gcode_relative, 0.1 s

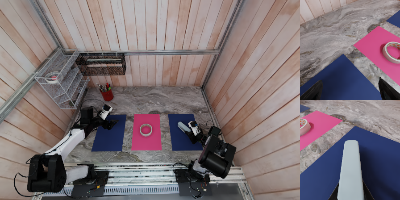R 267 -324 43, 68 53 -51, 60 -80 -4, 27. L 335 201 142, 61 -56 -55, -67 -74 1, 89. Camera -135 -60 890, 64 0 -77, -2 -100 -1

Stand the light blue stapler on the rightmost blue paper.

T1 G91 G1 X-0.1 Y0.0 Z-3.0 A0.0 B0.1 C-0.1 S0.0
T2 G91 G1 X0.0 Y0.0 Z0.0 A0.0 B0.0 C0.0 S90.1
